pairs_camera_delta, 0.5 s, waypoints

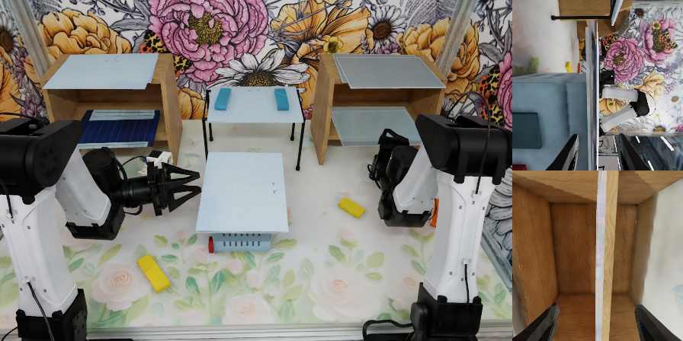R 332 -67 919, 15 -63 76, -2 77 64, 71. L -132 28 757, 97 -14 20, 3 -75 -66, 40. Camera 664, 2 -75 -66

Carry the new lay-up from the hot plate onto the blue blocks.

R: position x=+0 y=+0 z=+0 rotation rx=-0.1 ry=+0.0 rz=+0.0 grip=-1 | L: position x=+25 y=+11 z=-6 rotation rx=-0.4 ry=+0.3 rz=+0.1 grip=-1
